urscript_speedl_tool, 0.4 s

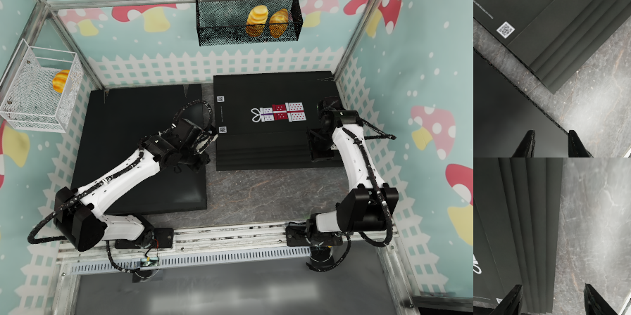R 283 797 433, -2 99 15, 9 15 -99, 55. L -103 799 409, 36 86 36, 71 -1 -70, 27. Camera 965, 1 89 46, 100 -1 0

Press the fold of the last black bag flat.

speedl(in_tool([0.000, -0.001, 0.000, 0.00, 0.00, 0.00]), a=5) # right
rq_move(102) # right
speedl(in_tool([-0.001, -0.001, 0.000, -0.01, 0.01, 0.00]), a=5) # left
rq_move(178) # left
